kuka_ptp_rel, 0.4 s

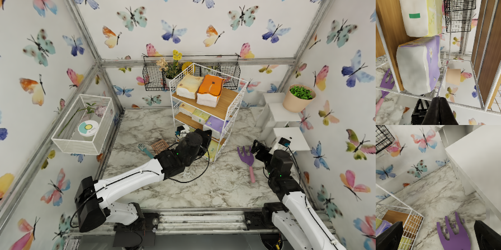R joints 3 39 22 -1 10 29, 296 -318 196, 94 -11 -32, -24 -88 -41, 89. L joints -60 78 65 -3 -22 -95, 286 -32 328, 79 -56 -25, 19 -16 97, 0. Camera -118 60 878, 63 0 -77, -1 -100 -1

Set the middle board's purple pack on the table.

L: PTP_REL {A1 0.14, A2 0.03, A3 -0.34, A4 0.57, A5 0.33, A6 0.29}
